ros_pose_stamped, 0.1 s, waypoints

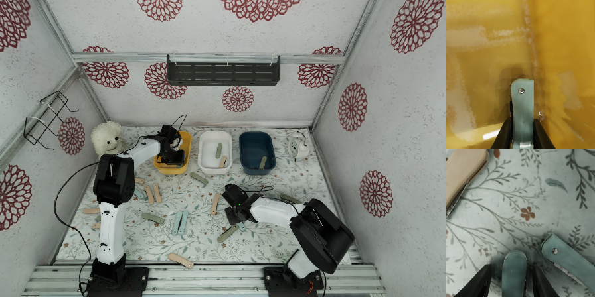R 233 -114 15, 31 14 -94, 39 -92 0, 45. L 491 146 27, 27 -26 -93, -19 -96 21, 22. Camera -125 -53 879, 64 -1 -77, -1 -100 1
right_pose: {position: {x: 0.2328, y: -0.1136, z: 0.0146}, orientation: {x: -0.965, y: -0.195, z: -0.170, w: 0.036}}
right_gripper: {position: 0.0448}
left_pose: {position: {x: 0.4905, y: 0.1456, z: 0.0271}, orientation: {x: 0.978, y: -0.076, z: 0.150, w: 0.120}}
left_gripper: {position: 0.0218}

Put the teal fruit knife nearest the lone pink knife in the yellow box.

right_pose: {position: {x: 0.2303, y: -0.1152, z: 0.0095}, orientation: {x: -0.966, y: -0.197, z: -0.163, w: 0.032}}
right_gripper: {position: 0.0436}
left_pose: {position: {x: 0.4956, y: 0.1446, z: 0.0240}, orientation: {x: 0.977, y: -0.075, z: 0.158, w: 0.118}}
left_gripper: {position: 0.0000}
